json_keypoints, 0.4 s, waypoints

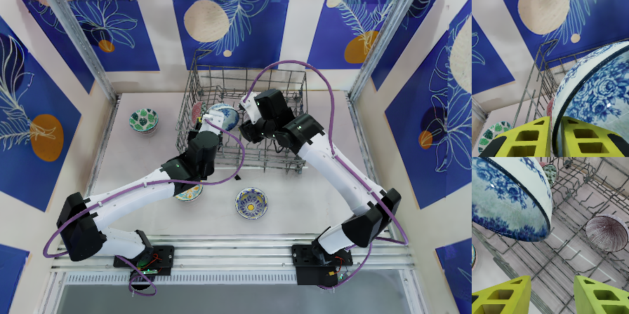R 336 -57 312, 61 41 -68, 61 -79 7, 30. L 347 78 326, 99 4 -14, -1 -94 -34, 5. Camera -160 -20 960, 51 1 -86, -1 -100 -1
{"right": {"points": [263.1, -106.1, 393.5, 321.0, -36.9, 310.6, 351.6, -76.3, 314.1]}, "left": {"points": [228.6, 73.0, 342.6, 347.1, 66.4, 321.3, 347.3, 90.0, 329.9]}}

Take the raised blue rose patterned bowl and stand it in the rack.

{"right": {"points": [305.6, -72.1, 389.0, 362.4, 0.6, 306.6, 398.1, -47.2, 310.7]}, "left": {"points": [228.6, 72.8, 342.6, 347.2, 67.8, 322.0, 347.5, 86.6, 328.8]}}
